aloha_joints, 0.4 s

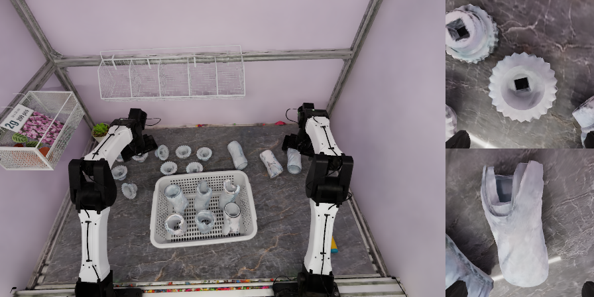R joints -7 135 126 -73 2 14, 488 -373 96, 13 -6 -99, -38 -93 0, 89. L joints -5 135 121 -58 -12 -34, 534 290 80, 31 18 -93, 50 -87 0, 89. Camera -116 -50 876, 64 -1 -77, -3 -100 -1
[-0.094, 2.365, 2.106, -1.009, -0.210, -0.587, 1.00, -0.124, 2.356, 2.197, -1.268, 0.037, 0.252, 1.00]

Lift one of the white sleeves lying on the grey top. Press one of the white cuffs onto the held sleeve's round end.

[-0.082, 2.415, 2.153, -0.993, -0.209, -0.573, 1.00, -0.123, 2.331, 2.089, -1.081, 0.035, 0.243, 1.00]
